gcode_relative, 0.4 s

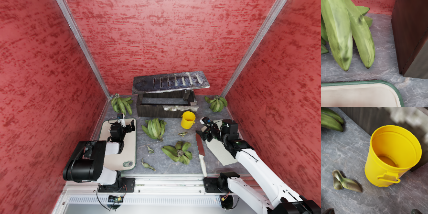R 294 -209 162, 67 48 -57, 66 -73 17, 66. L 384 307 92, 93 -1 -36, 2 -100 7, 90. Camera -51 59 797, 63 -1 -77, 0 -100 1

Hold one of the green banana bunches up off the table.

T1 G91 G1 X-30.7 Y24.8 Z12.4 A-3.2 B3.5 C9.9 S58.6
